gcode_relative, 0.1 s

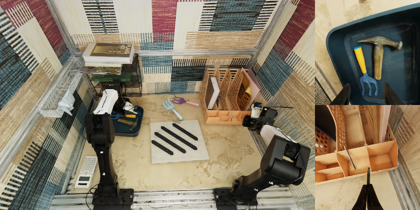R 394 -467 128, 73 -13 -67, -24 -97 -8, 4. L 456 288 134, 19 -13 -97, -92 32 -22, 50. Camera -137 74 885, 65 1 -76, 0 -100 -1

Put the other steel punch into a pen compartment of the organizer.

T1 G91 G1 X10.1 Y2.8 Z0.2 A-0.8 B-2.4 C1.8 S0.0
